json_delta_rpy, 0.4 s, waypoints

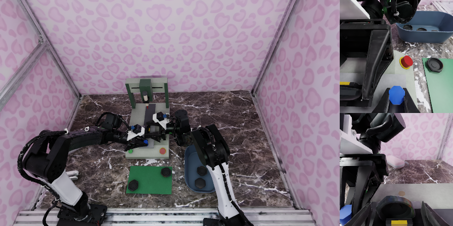R 383 81 110, -11 99 -5, 99 11 -2, 67. L 313 86 96, 11 -87 -48, -99 -12 0, 19. Camera -123 -116 898, 62 10 -78, 12 -99 -3

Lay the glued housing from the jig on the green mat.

{"right": {"position": {"x": 0.1, "y": 0.1, "z": 0.1}, "rotation": {"roll": 0.0, "pitch": -0.1, "yaw": 0.0}, "grip": 0.41}, "left": {"grip": 0.14}}
